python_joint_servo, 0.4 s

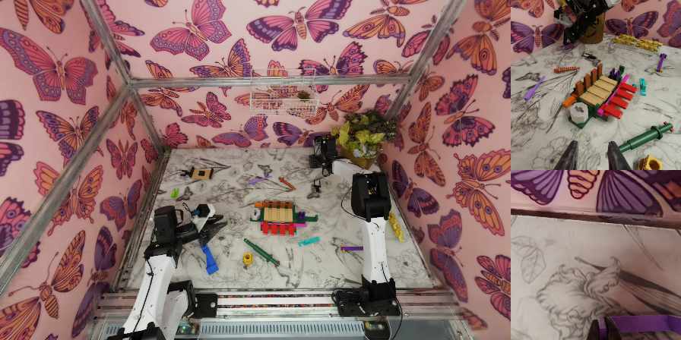R joints 7 140 107 -11 -1 -2, 627 -230 41, 71 10 -70, 13 -99 0, 3. L joints 9 48 25 -17 64 37, 225 186 184, 48 -84 -27, -87 -50 0, 28. Camera -120 61 885, 63 1 -78, -1 -100 -2
right.servo_j([0.118, 2.437, 1.862, -0.200, -0.011, -0.029])
right.gripper.move(0.003)
left.servo_j([0.164, 0.838, 0.429, -0.290, 1.120, 0.639])
left.gripper.move(0.028)

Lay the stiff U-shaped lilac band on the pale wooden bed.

right.servo_j([0.121, 2.380, 1.914, -0.321, -0.013, -0.045])
right.gripper.move(0.000)
left.gripper.move(0.027)
